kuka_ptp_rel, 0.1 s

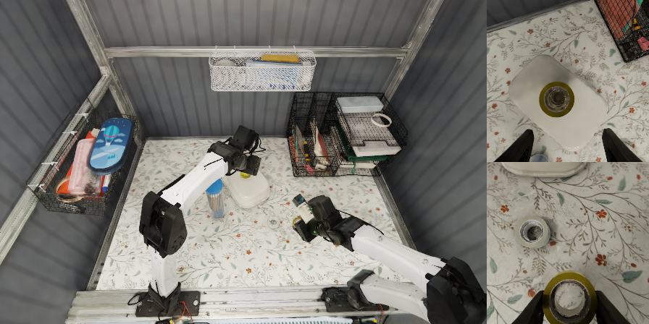R joints 30 64 31 -22 -1 -2, 236 -155 67, 47 31 -83, 55 -84 0, 46. L joints -35 110 104 -49 -8 -11, 424 39 196, 54 -22 -81, -37 -93 1, 69. Camera -133 62 889, 63 -1 -77, -2 -100 0

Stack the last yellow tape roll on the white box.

R: PTP_REL {A1 -0.62, A2 2.70, A3 3.19, A4 -0.34, A5 -0.51, A6 -0.73}
R: GRIP(0.0)
L: PTP_REL {A1 -1.26, A2 -2.18, A3 -2.70, A4 0.22, A5 0.11, A6 -0.15}
L: GRIP(69.9)
